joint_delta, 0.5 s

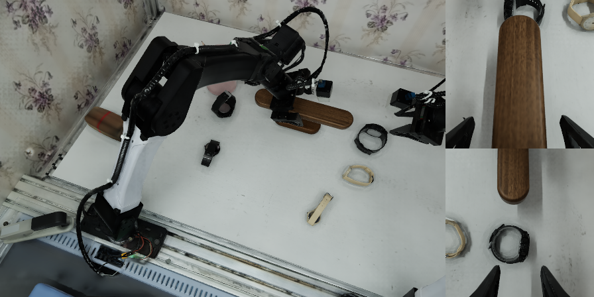R joints -4 112 90 -53 -32 -92, 424 -234 118, 26 53 -81, 96 -2 29, 44. L joints -29 125 96 -30 29 59, 431 -15 77, 19 -63 -75, -97 0 -24, 93. Camera -100 14 714, 47 17 -87, 33 -94 -1

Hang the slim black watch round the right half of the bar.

R516497518411451599500 L491417490433474444501
